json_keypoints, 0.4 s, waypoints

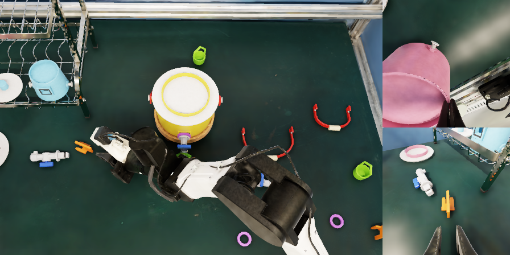R 325 164 43, 37 82 -43, 91 -41 0, 20. L 134 437 117, -3 -3 -100, -58 -81 4, 3. Camera -4 4 866, 43 -6 -90, -3 -100 5
{"right": {"points": [279.7, 65.7, 94.5, 306.5, 172.6, 42.9, 342.9, 156.1, 43.1]}, "left": {"points": [136.9, 441.0, 237.2, 127.0, 428.1, 117.8, 140.4, 446.6, 116.8]}}

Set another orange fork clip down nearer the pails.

{"right": {"points": [295.1, 102.7, 73.5, 322.5, 209.9, 22.9, 358.5, 193.2, 22.7]}, "left": {"points": [136.9, 441.0, 237.1, 127.7, 429.2, 117.6, 139.4, 445.4, 116.8]}}
